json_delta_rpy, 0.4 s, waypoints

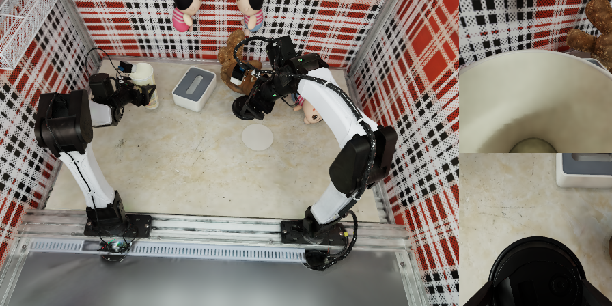R 327 -86 231, 21 53 -82, 94 -34 2, 73. L 497 291 121, 84 -47 -27, -48 -88 3, 76. Camera -198 -30 852, 49 0 -87, 3 -100 2

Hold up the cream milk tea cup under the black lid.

{"right": {"position": {"x": -7.0, "y": 1.7, "z": -2.2}, "rotation": {"roll": 0.6, "pitch": 1.6, "yaw": 1.6}, "grip": 0.71}, "left": {"position": {"x": -85.5, "y": -100.8, "z": 35.6}, "rotation": {"roll": -0.5, "pitch": -2.6, "yaw": -22.0}, "grip": 0.80}}
